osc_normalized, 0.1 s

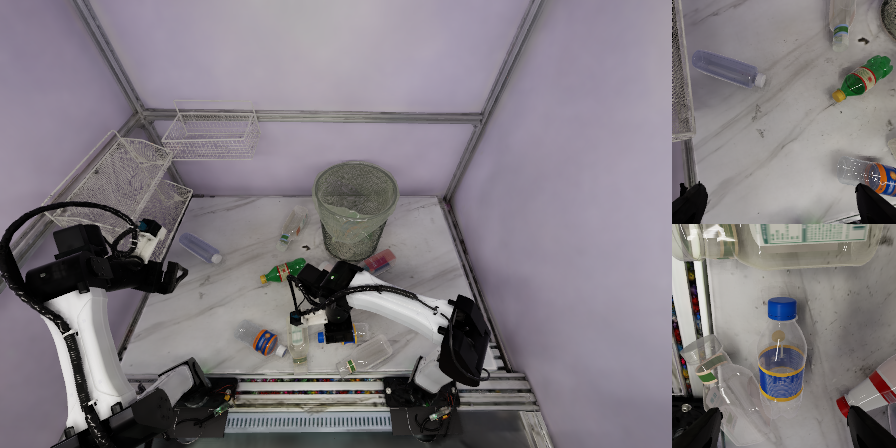R 141 -70 130, 0 0 -100, 99 12 1, 82. L 215 344 294, 57 -14 -81, -24 -97 0, 93. Camera -122 -56 880, 63 -2 -77, -1 -100 2

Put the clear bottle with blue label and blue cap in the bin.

[0.009, 0.010, -0.024, 0.011, -0.008, -0.007, -0.76, 0.000, 0.000, 0.000, 0.000, 0.000, 0.000, -1.00]
